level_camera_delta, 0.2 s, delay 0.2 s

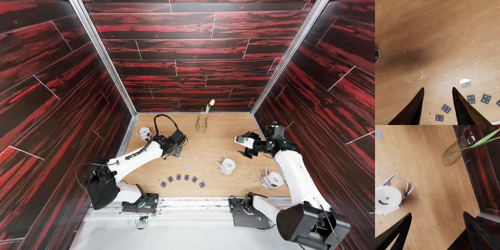R 319 595 334, -39 75 54, 33 -43 84, 94. L -86 669 329, 4 92 39, 93 10 -35, 52. Camera 795, 0 78 63, 100 1 0

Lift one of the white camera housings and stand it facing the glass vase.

R476503461483465474500 L546517459473511507499
